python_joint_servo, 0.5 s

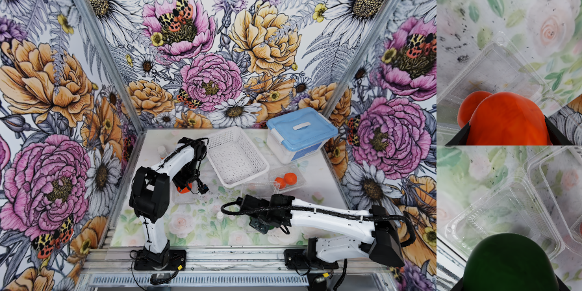R joints 68 78 57 -62 16 8, 137 -99 118, 30 -1 -95, 81 -53 26, 63. L joints -21 108 86 -83 -10 106, 283 228 112, -16 26 -95, -76 58 29, 65. Camera -120 74 891, 64 0 -77, 0 -100 0
right.servo_j([1.179, 1.366, 0.989, -1.074, 0.277, 0.136])
right.gripper.move(0.063)
left.servo_j([-0.359, 1.890, 1.503, -1.443, -0.183, 1.852])
left.gripper.move(0.065)

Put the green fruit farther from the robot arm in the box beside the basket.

right.servo_j([1.173, 1.353, 0.998, -1.084, 0.284, 0.137])
right.gripper.move(0.058)
left.servo_j([-0.363, 1.871, 1.511, -1.455, -0.178, 1.843])
left.gripper.move(0.060)
